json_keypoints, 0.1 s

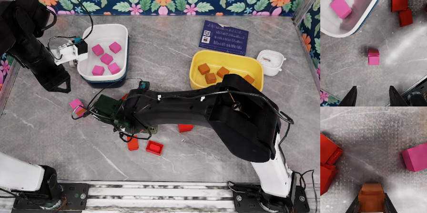R 231 53 25, 46 -8 -89, -13 -99 2, 31. L 273 276 171, 7 -10 -99, -77 -64 1, 49. Camera -90 -6 701, 48 1 -88, 1 -100 -1
{"right": {"points": [176.3, 62.5, 131.7, 234.4, 78.1, 24.8, 227.5, 27.6, 25.8]}, "left": {"points": [264.2, 287.3, 290.0, 246.0, 253.4, 171.2, 299.1, 297.6, 170.5]}}

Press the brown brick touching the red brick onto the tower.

{"right": {"points": [175.7, 62.2, 159.0, 235.9, 66.1, 54.8, 234.3, 46.2, 55.1]}, "left": {"points": [264.2, 287.4, 289.9, 245.5, 253.0, 171.1, 299.6, 298.1, 170.5]}}
